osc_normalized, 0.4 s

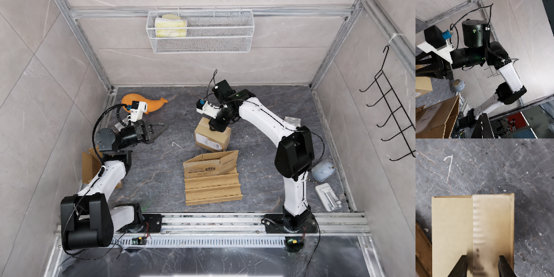R 371 -6 154, 17 38 -91, 89 -45 -2, 33. L 264 164 312, 29 -95 11, -39 -1 92, 0. Camera -150 13 922, 51 1 -86, 0 -100 -1

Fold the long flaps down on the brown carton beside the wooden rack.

[-0.003, 0.015, 0.086, -0.015, -0.049, 0.004, 0.34, 0.000, 0.000, 0.000, -0.003, -0.009, -0.006, 1.00]
